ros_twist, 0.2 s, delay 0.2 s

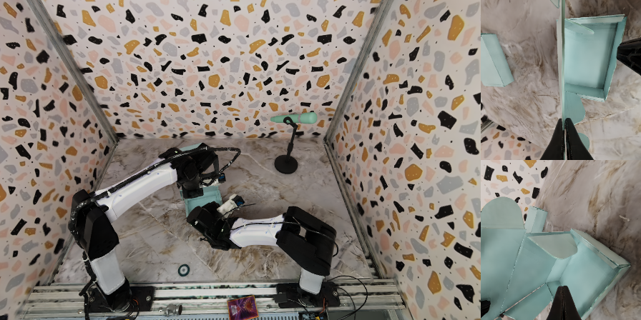R 286 15 110, 87 13 -48, -36 -50 -79, 0. L 320 87 170, 33 9 -94, -92 -20 -34, 1. Camera -142 -67 858, 66 -3 -75, -2 -100 1

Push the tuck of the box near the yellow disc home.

right_twist: {linear: {x: 0.073, y: 0.027, z: -0.064}, angular: {x: 0.39, y: -0.23, z: -0.17}}
right_gripper: {position: 0.000}
left_twist: {linear: {x: 0.000, y: 0.000, z: 0.000}, angular: {x: 0.00, y: 0.00, z: 0.00}}
left_gripper: {position: 0.000}
